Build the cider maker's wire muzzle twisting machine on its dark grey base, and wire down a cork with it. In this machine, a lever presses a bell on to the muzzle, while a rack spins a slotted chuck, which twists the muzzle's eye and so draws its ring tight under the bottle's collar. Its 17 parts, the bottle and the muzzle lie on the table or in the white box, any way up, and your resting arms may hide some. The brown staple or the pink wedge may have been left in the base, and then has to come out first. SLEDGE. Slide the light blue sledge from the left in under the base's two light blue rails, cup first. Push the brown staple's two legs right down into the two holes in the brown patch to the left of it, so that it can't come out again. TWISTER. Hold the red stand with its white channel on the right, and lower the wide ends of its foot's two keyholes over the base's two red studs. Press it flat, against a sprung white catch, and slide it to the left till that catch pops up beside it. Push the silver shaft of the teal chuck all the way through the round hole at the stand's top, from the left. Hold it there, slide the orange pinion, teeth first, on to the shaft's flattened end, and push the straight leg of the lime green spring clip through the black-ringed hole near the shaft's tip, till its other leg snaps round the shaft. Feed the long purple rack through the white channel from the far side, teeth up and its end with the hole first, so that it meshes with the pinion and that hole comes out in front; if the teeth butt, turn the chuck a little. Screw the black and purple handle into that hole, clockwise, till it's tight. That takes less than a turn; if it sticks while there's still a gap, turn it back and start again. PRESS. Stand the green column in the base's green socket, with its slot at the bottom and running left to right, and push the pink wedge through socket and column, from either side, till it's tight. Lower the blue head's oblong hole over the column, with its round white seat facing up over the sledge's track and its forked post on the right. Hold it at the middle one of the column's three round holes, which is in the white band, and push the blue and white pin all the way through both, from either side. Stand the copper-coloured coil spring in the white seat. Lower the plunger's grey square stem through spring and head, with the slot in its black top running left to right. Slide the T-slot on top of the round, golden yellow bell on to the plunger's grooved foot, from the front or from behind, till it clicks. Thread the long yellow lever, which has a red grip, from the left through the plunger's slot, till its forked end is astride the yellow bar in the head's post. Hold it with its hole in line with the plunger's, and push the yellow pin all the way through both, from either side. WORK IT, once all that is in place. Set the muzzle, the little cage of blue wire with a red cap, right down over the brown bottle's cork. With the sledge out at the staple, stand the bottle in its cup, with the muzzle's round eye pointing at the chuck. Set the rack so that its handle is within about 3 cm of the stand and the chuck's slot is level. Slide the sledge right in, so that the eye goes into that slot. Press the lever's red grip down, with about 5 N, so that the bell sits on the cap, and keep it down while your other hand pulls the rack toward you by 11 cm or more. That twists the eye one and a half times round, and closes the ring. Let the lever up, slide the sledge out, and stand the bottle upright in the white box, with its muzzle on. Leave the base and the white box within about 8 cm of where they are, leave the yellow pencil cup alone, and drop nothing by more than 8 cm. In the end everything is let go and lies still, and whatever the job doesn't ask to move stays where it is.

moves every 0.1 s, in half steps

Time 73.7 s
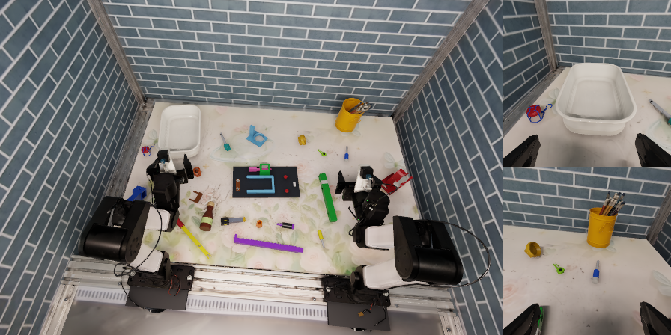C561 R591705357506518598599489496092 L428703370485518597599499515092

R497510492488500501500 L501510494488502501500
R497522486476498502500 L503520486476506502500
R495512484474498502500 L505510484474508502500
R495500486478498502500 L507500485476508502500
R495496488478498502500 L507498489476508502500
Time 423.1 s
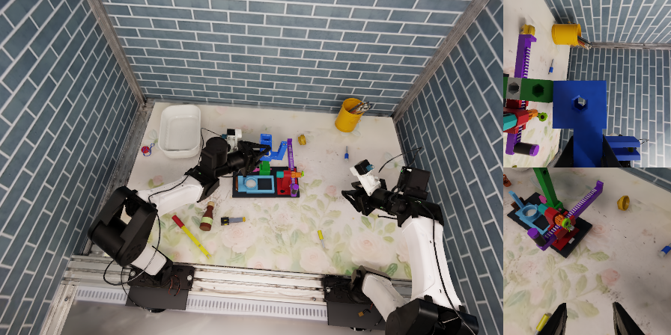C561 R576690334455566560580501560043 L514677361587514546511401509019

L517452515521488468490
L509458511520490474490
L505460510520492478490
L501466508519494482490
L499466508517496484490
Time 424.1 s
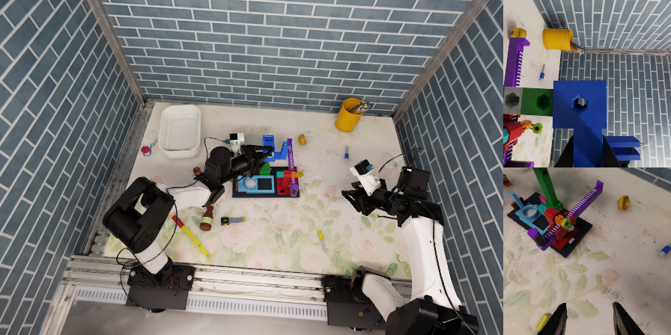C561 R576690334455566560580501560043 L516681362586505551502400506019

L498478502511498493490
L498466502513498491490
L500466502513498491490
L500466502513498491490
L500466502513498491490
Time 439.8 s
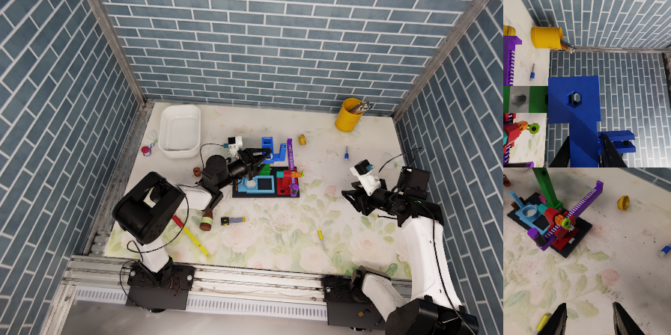C561 R576690334455566560580501560043 L515681361586493550492400501025

L505506492506500499500
L507508489506500499500
L507510491
L509514493
L510518495
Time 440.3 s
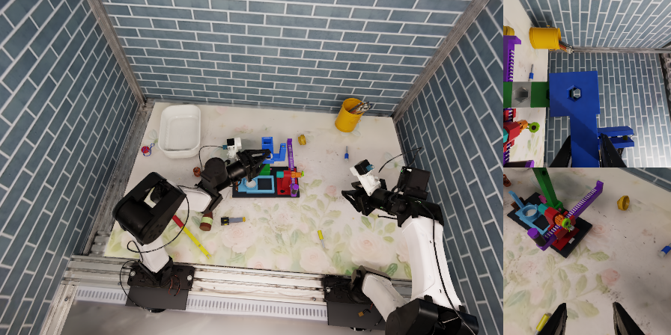C561 R576690334455566560580501560043 L514681360586492551491400499025

L512522495
L512524497
L512528497
L512532497
L512536497
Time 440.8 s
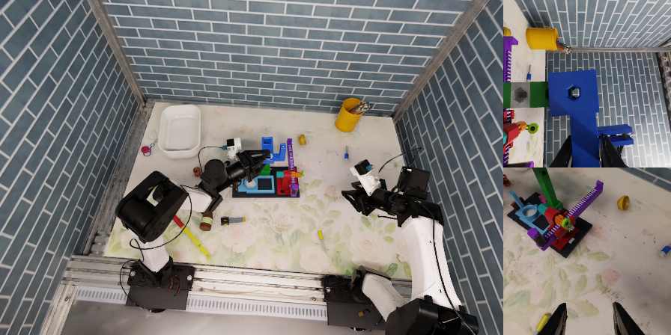C561 R576690334455566560580501560043 L514681360586489551489401497025

L512536497499502506500
L512536497497502506500
L512536499497502508500
L514536497497502508500
L514536499497502508500
L512536499497502508500
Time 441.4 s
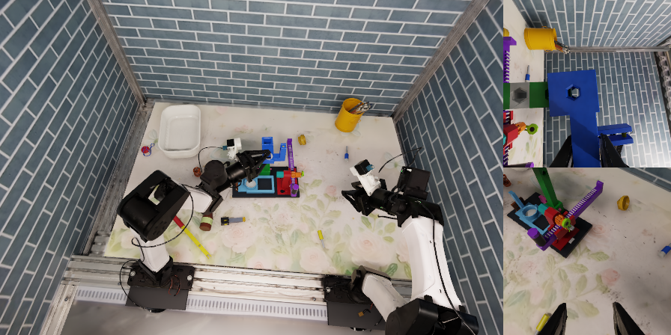C561 R576690334455566560580501560043 L514681360586488550488401496025

L512534499497502508500
L510532499495502508500
L506530501493500509500
L502524504493500507500
L502522504493500507500
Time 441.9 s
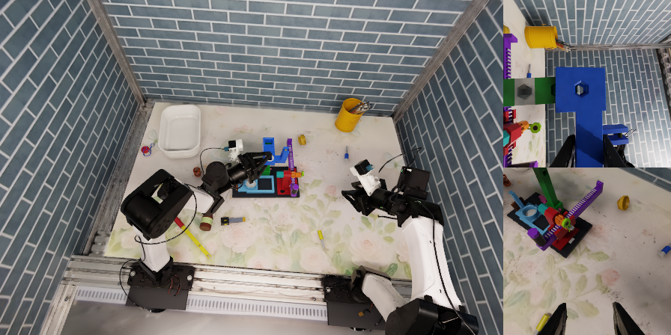C561 R576690334455566560580501560043 L515683359586488549489401495024

L502520504493500507500
L502518504494500505500
L502516504494500505500
L500516502494500505500
L500516502494500505500
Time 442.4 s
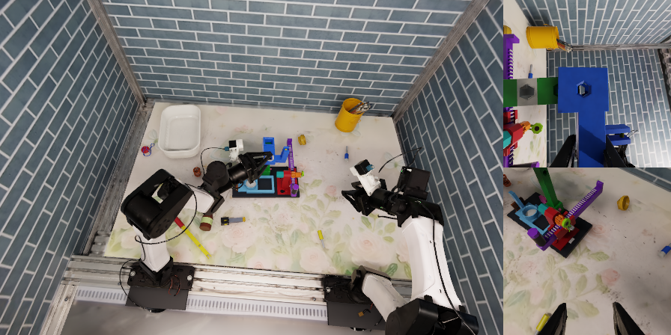C561 R576690334455566560580501560043 L516683360586489550490401495024

L500516502494500503500
L500516500494500503500
L500516500494500503500
L500514500494500503500
L500514500494500503500
L500514500494500503500
L500514500494500503500
L500514500
L500514500
L500512502494500505500
L502510502493498507500
L502504502493498507500
L502498502493498507500
L504494502494500505500
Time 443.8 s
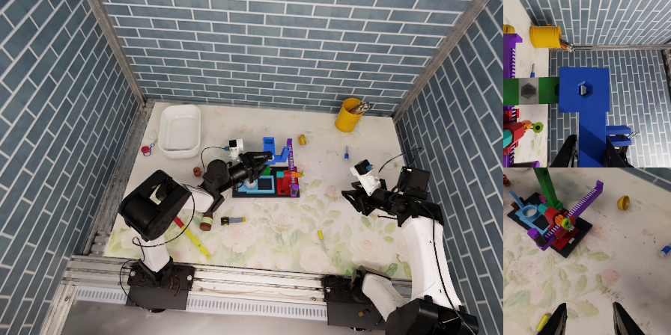C561 R576690334455566560580501560043 L516683360586492550492400498024

L504490500496500504500
L504482500
L504476498
L504476498
L502476498
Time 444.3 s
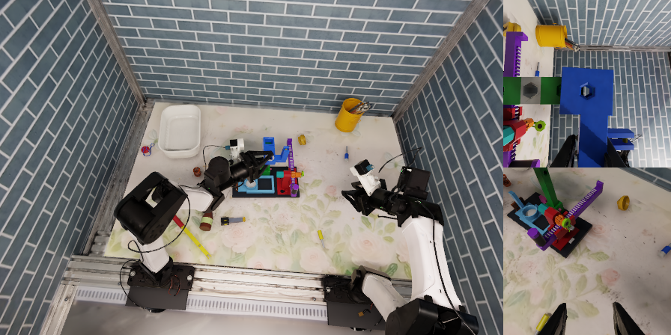C561 R576690334455566560580501560043 L516684360587496550495400501024

L502474498506498495500
L502472498508498495500
L500476496508498495500
L500480496508500495500
L500484496508500495500
L500488496508500495500
L500490496508500495500
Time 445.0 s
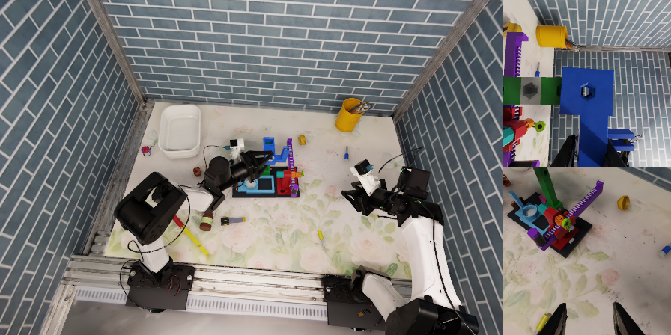C561 R576690334455566560580501560043 L517684360586496550495400501024

L500494496508498495500
L500498496506498497500
L500502496
L500502496
L500502496
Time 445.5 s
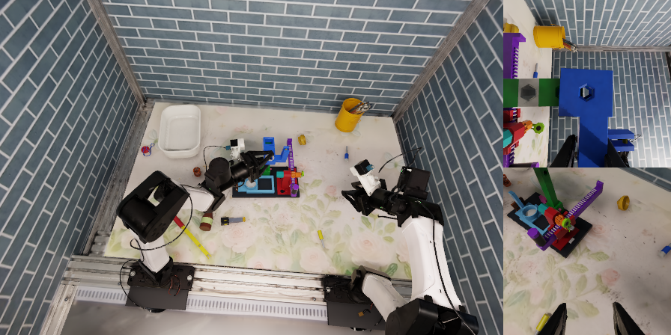C561 R576690334455566560580501560043 L517683360586494550494400500024

L497502494
L497502494
L497502494
L498502496
L500502496
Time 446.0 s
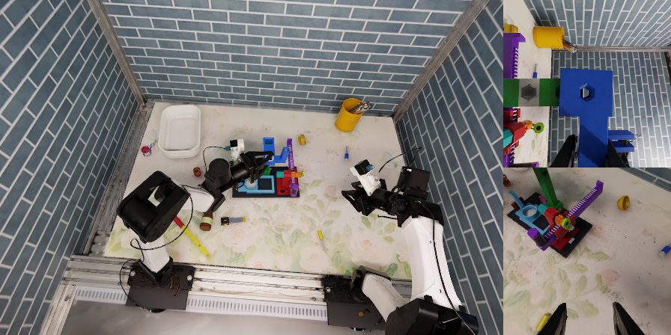C561 R576690334455566560580501560043 L517684360586494551493400499024

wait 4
L498498500
L496496502
L496492502
L496486500
L496480500
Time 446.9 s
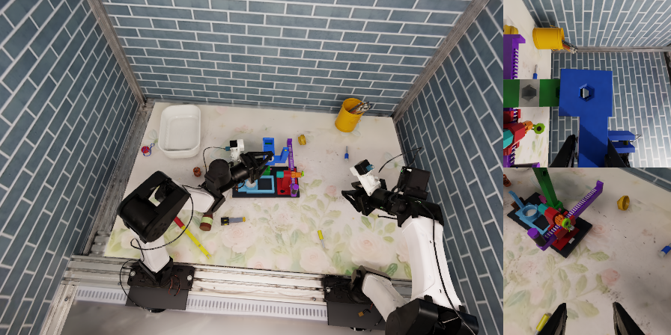C561 R576690334455566560580501560043 L517684360586494551494400499024

L496476500502502500500
L496476500
L496476500
L498474500
L496474500504502496500
L496476500506502495500
L496480500506502495500
L500484496504502496500
L500488496504502496500
L500492496504502498500
L498496498
L498500498
L500504498
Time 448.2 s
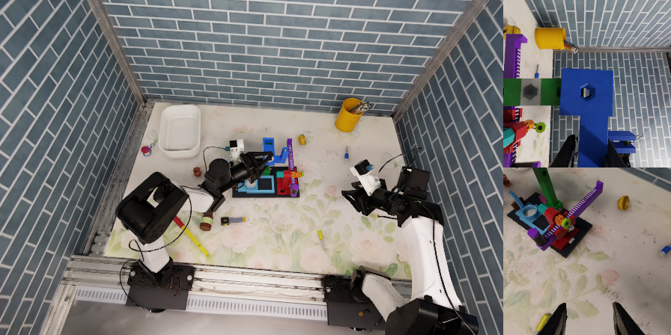C561 R576690334455566560580501560043 L516684360586495551495400499024

L500502498
L500502496
L500502498
L500504498
hold
hold
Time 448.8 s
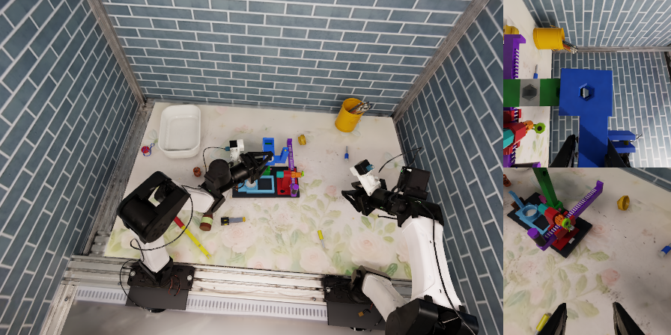C561 R576690334455566560580501560043 L516684360586494551494400498024

hold
L500504496
L500504496
L500504498
hold
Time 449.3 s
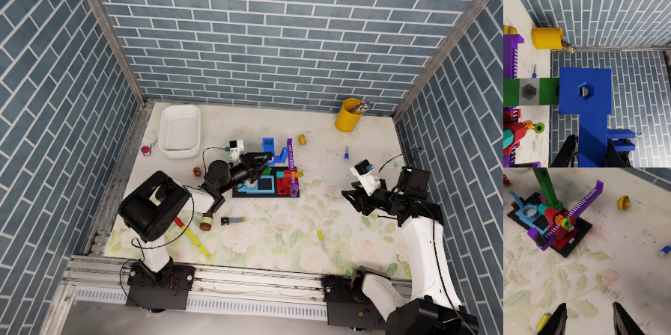C561 R576690334455566560580501560043 L516684359586493551493400497024

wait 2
L502500498
L502496500
L500492500
L500488500
L500480500
L500474500
L500474500
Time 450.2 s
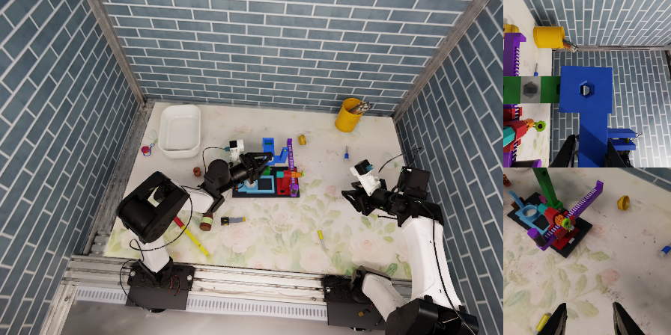C561 R576690334455566560580501560043 L516684359586494550494400499024

L500476500
L500474502504500496500
L500472502506500495500
L500476502506500495500
L500480502506500495500
L500484502504500496500
L500488502504500496500
L500490502504500496500
L500494502504500496500
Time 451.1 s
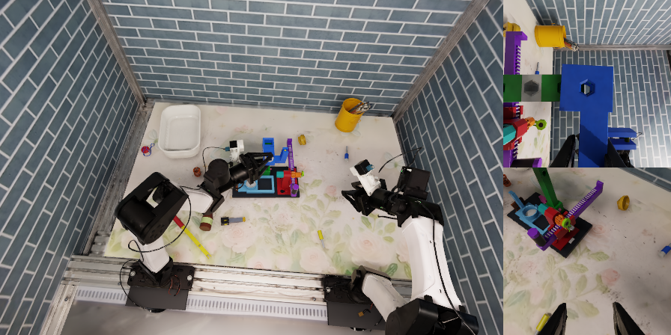C561 R576690334455566560580501560043 L516684359587495550495400499024

L500498502
L500502502
hold
hold
hold
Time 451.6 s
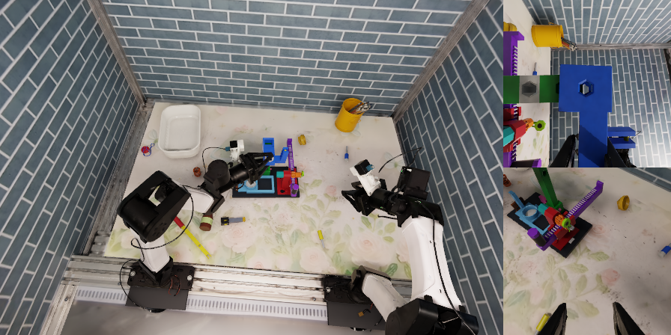C561 R576690334455566560580501560043 L516684359587493549493400497024

hold
hold
hold
hold
hold
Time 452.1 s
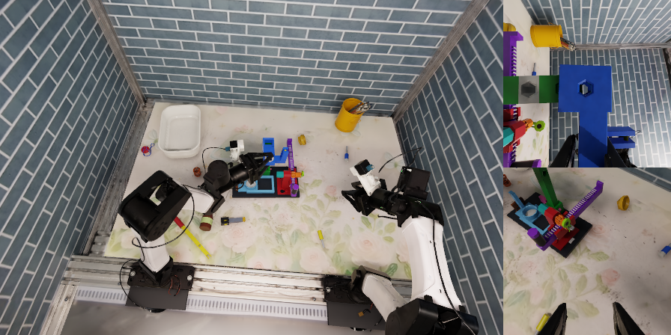C561 R576690334455566560580501560043 L516684359587492549493400497024

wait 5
L500500502
L500496504498498502500
L500492504
L498488504
L502482502
L504474500500500500500
L504476500
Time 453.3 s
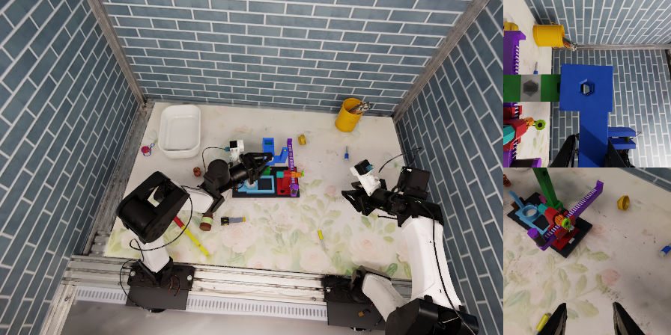C561 R576690334455566560580501560043 L516684359587494550494400499024

L500476504
L500474504
L500472504
L500476502
L500480502
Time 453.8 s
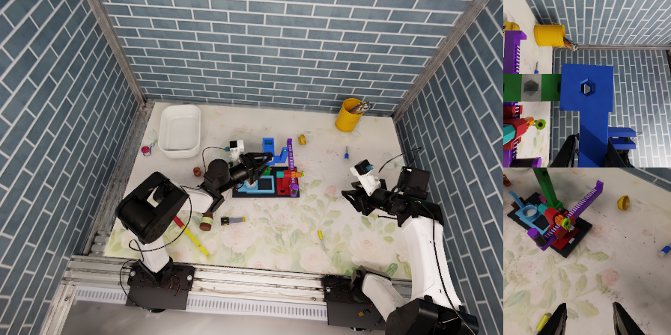C561 R576690334455566560580501560043 L516684359587495550494400499024

L500484502
L500488504
L500490502
L500494502
L502498502
L500502502
hold
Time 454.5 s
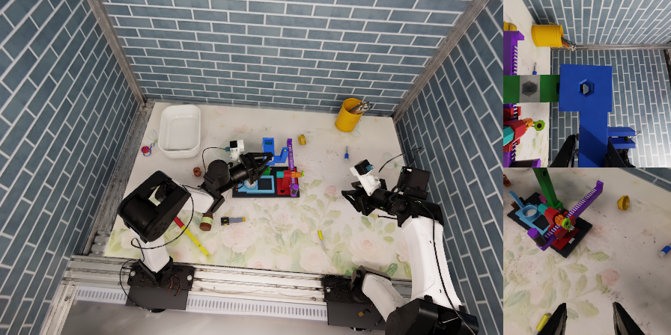C561 R576690334455566560580501560043 L516684359587493550493400498024

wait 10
L500500502
L500496502498500502500
L502492502
L502488502
L502482502
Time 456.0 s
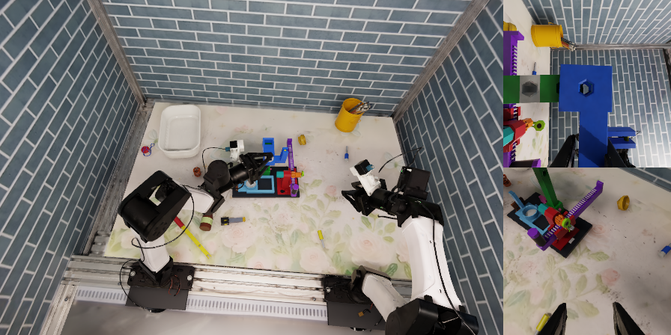C561 R576690334455566560580501560043 L516684359587493550493400498024

L502474502
L502474502
L502474502
L502474502506500497500
L502472502506500495500
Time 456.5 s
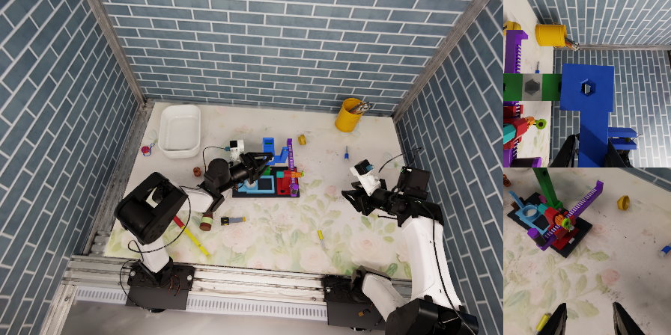C561 R576690334455566560580501560043 L516684359587496550495400500024

L500476500508500495500
L500480500508500495500
L500486500508500495500
L500488500508500495500
L498492502508500495500
L494496505508498495500
L496500504506498495500
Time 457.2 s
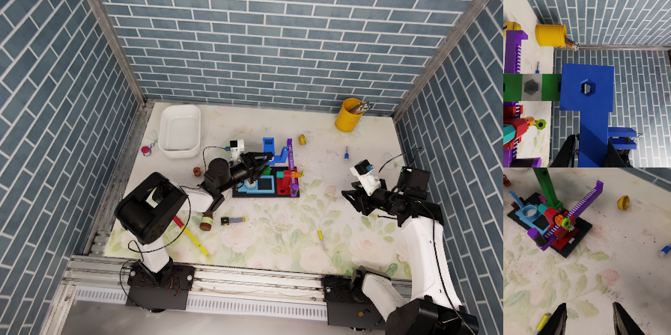C561 R576690334455566560580501560043 L517684359587496550495400500024

L498504502506500495500
L498504500506500497500
hold
L498504500
L498504500
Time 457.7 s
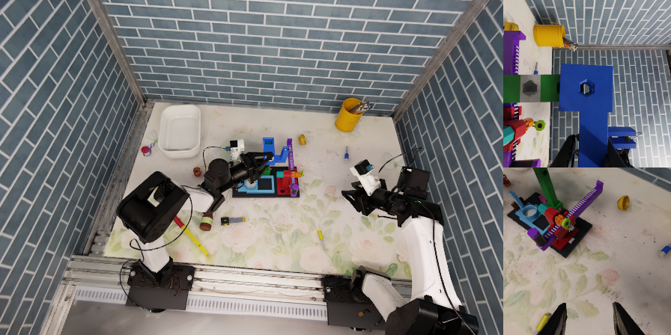C561 R576690334455566560580501560043 L517684359587494550494400499024

hold
L498504500
L498504498
L498504498
L498504498
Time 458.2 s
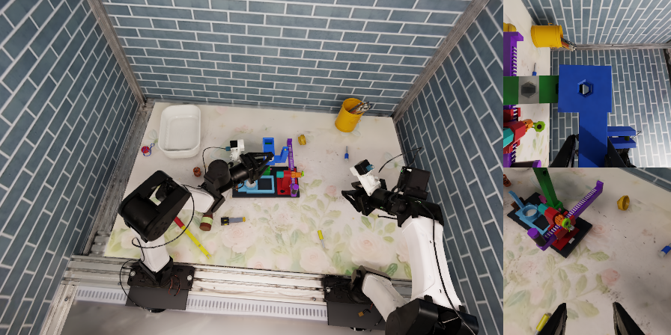C561 R576690334455566560580501560043 L517684359587493550493400497024

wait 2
L500500502
L500498504496498500500
L500492504
L500488502
L502482500
L506474497498502500500
L506474497
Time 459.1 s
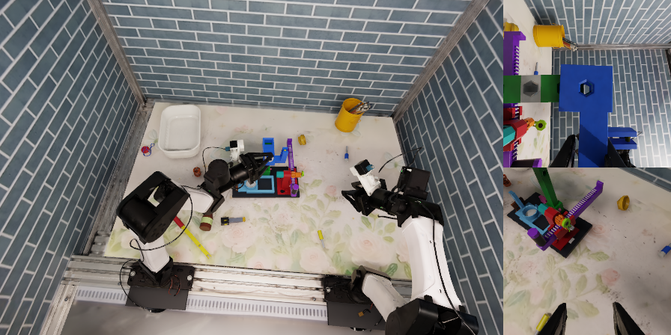C561 R576690334455566560580501560043 L516684359587494550494400499024

L506474497
L506474499
L504472500
L504476500
L504480500
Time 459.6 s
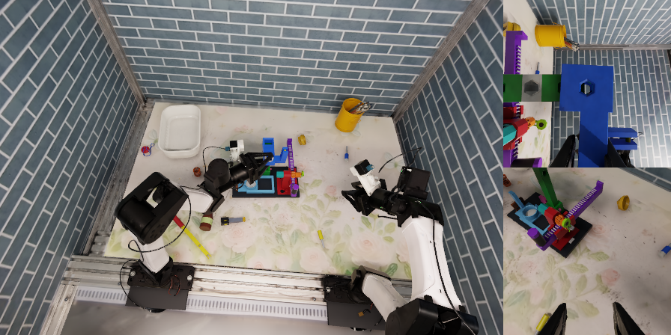C561 R576690334455566560580501560043 L516684359587495550495400499024

L504484500504500496500
L504488500504500496500
L504492500504500496500
L502494502
L502498502
L502502502
L504502500
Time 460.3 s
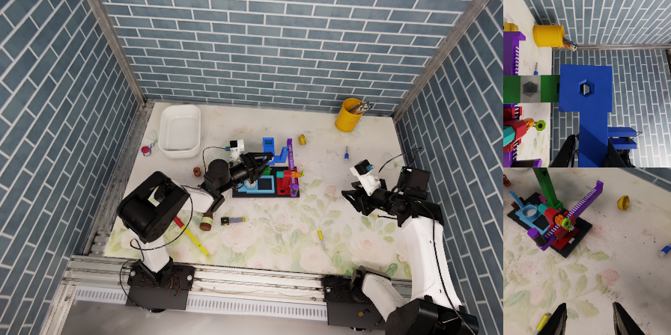C561 R576690334455566560580501560043 L517684359587494550494400498024

L504502500
L502502498
L502502500
hold
hold
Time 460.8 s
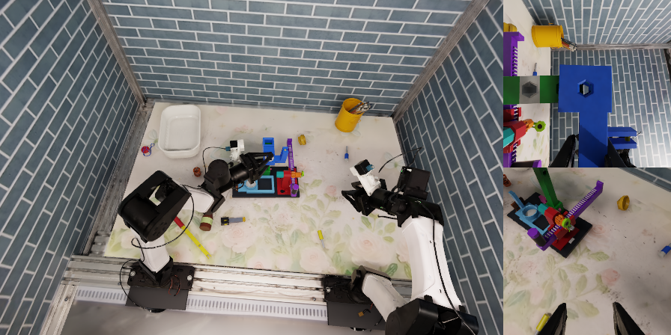C561 R576690334455566560580501560043 L517684359587493550493400497024

hold
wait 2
L500500500
L502496500496500500500
L500492502
L500488502
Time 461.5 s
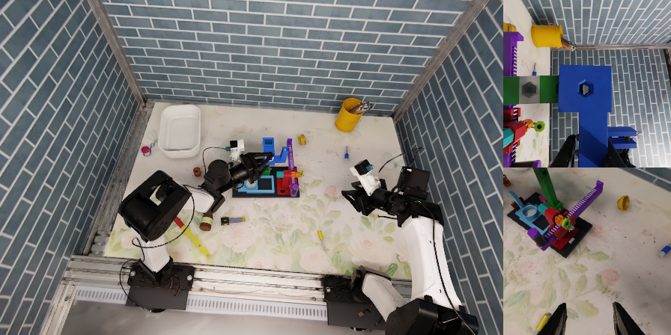C561 R576690334455566560580501560043 L517684359587493550493400497024

L500482502
L502474500
L502476500
L500476502
L500474502504500498500
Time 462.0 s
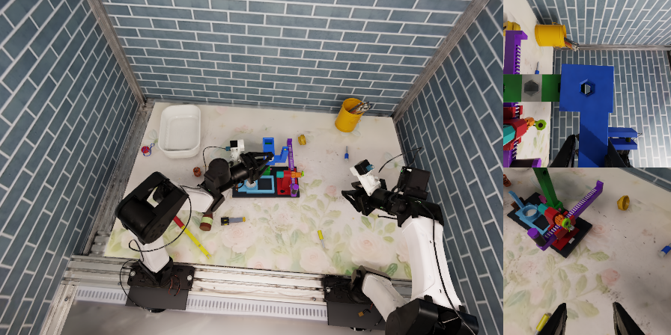C561 R576690334455566560580501560043 L517684359587495550495400500024

L500474502506500495500
L500476500506500495500
L500480500506500495500
L500484500506500495500
L500488500
L500492500
L500496500
L500500500
L500504500504500498500
hold
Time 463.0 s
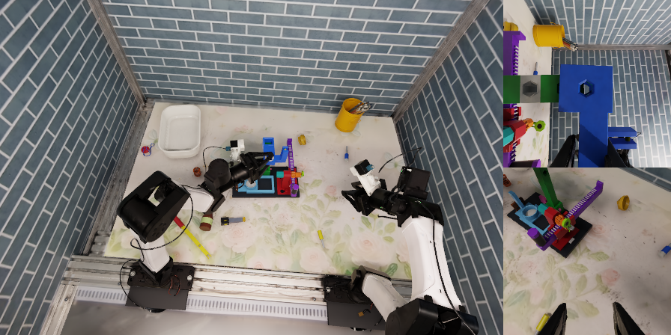C561 R576690334455566560580501560043 L517684359587494550494400499024

hold
hold
hold
hold
hold
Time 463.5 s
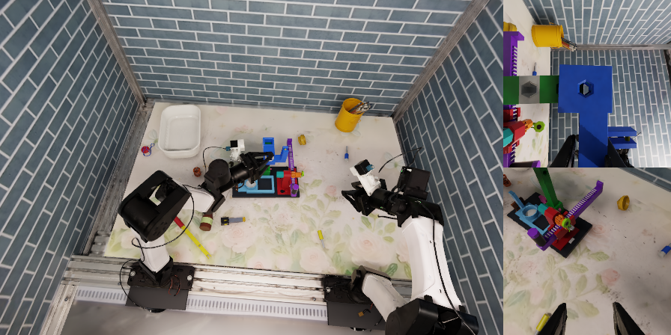C561 R576690334455566560580501560043 L517684359587493550493400498024

L500504498
L500504498
L500504498
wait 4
L500500502
L500496502498500502500
L500492502
L500488502
L500482500
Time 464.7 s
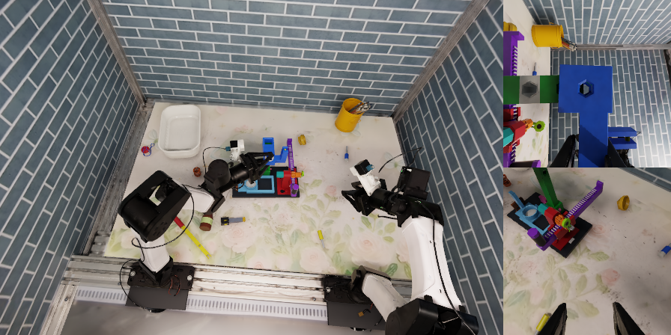C561 R576690334455566560580501560043 L517684359587493550493400498024

L502476500
L502476500
L502476502
L502474502504498498500
L502472502506500495500
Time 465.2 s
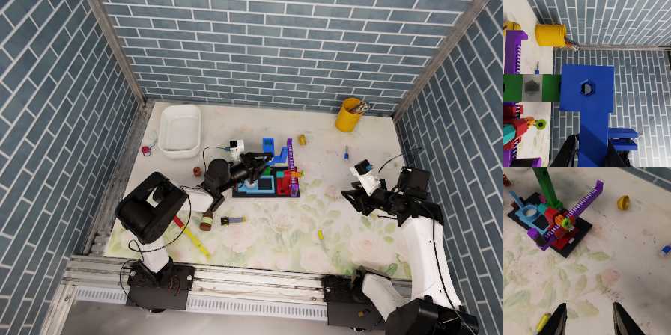C561 R576690334455566560580501560043 L516684359587495550495400500024

L500476504506500495500
L500480502506498495500
L502484502506500495500
L502488502
L500490504
L500494502
L502498502502500498500
L502502500
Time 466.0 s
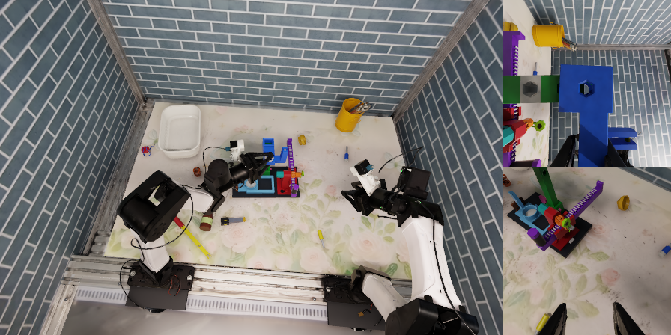C561 R576690334455566560580501560043 L517684359587494550493400499024

hold
hold
hold
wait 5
L500502498496498500500
L499502492494498501500
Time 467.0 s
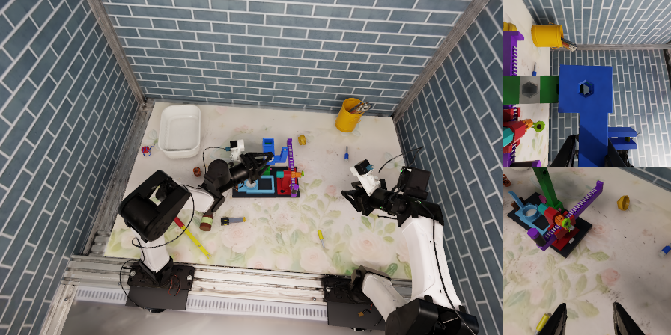C561 R576690334455566560580501560043 L517684359586493550493400498024

L499500488492498501500
L499498484492500501500
L501496484492502501500
L503492486
L503490488
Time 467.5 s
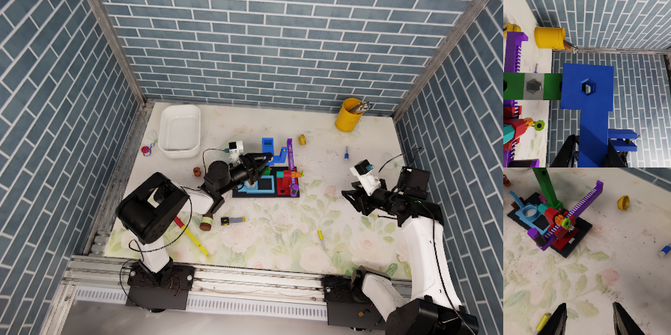C561 R576690334455566560580501560043 L516684359585494552493400501024

L503488488
L503486488
L503482488
L503482490
L505482490
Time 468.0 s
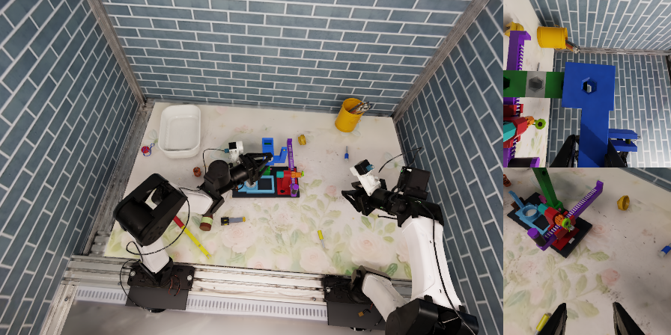C561 R576690334455566560580501560043 L516684359585496552493400503024

L505482490
L505482490
L505482490
L505482490
L505482490504504498500
L505482492506504497500
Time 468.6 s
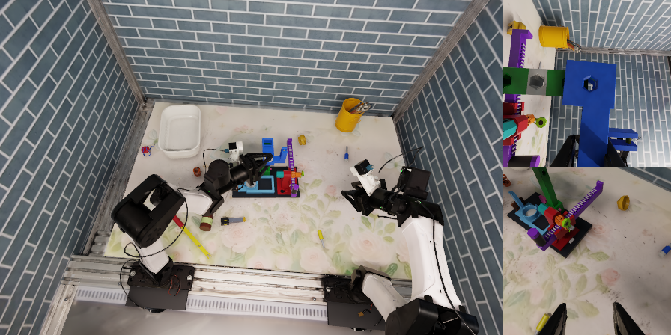C561 R576690334455566560580501560043 L516684358585497552494400504024

L503482494506504495500
L501482494506502495500
L502482496506502495500
L502484496506502495500
L500482498506500495500
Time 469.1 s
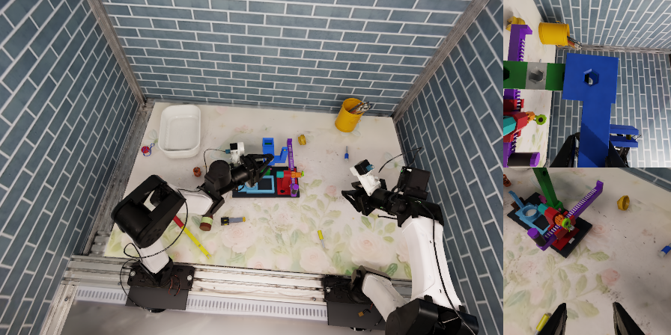C561 R576690334455566560580501560043 L517684357586498551495400504024

L498484500506500495500
L498484502506500495500
L496484502506500495500
L496484504506498495500
L496484504506498495500
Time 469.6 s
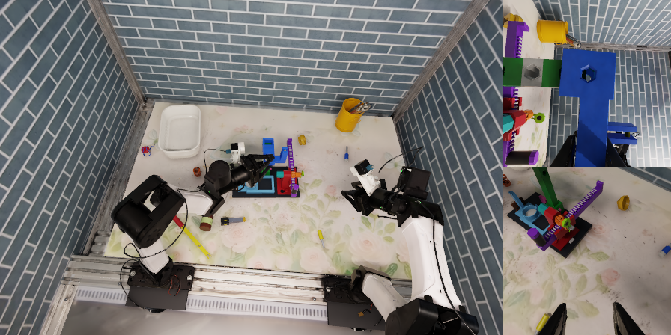C561 R576690334455566560580501560043 L517683357587497550494400504024

L496488504504498498500
L496490504
L498492504
L498490502
L498490502
L500492502
L500492502
L500492502
L500492502
L500492502
L500492502
L500492502
L500492500
L500492500
L500492500
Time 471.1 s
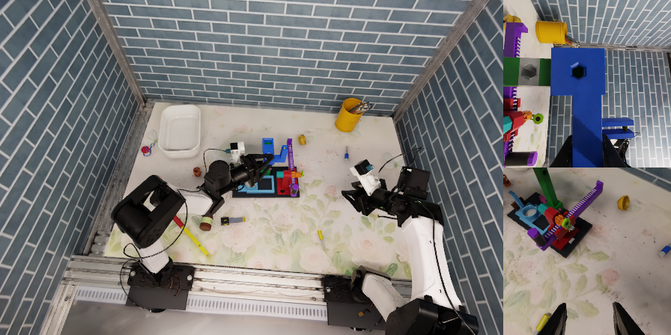C561 R576690334455566560580501560043 L517683357587496550494400503024

L500494500
L502494500
L500496500
L496498502504500498500
L496502502
L496504502
L498508502
L498510500
L498514500
L498518500
L498520500
L498524500
L498526500498502498500
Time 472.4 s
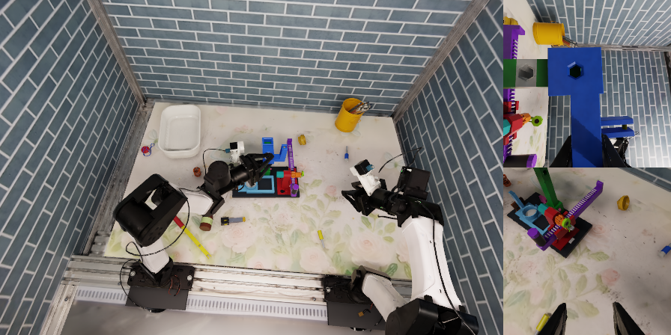C561 R576690334455566560580501560043 L517683357586494550492400501024

L496530500
L496534500
L496536500
L496540500
L494542501492500503500
